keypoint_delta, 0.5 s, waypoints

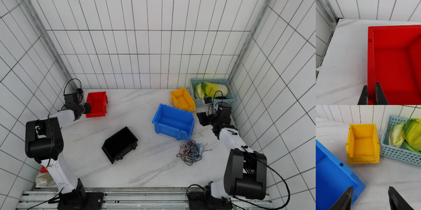R 257 725 526, -24 55 80, 95 -1 30, 56. L -456 787 625, -10 66 74, 99 2 12, 10. Camera 878, 0 78 63, 100 0 0

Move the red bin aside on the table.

R494474542461520425404521463 L493522505514494503534495510
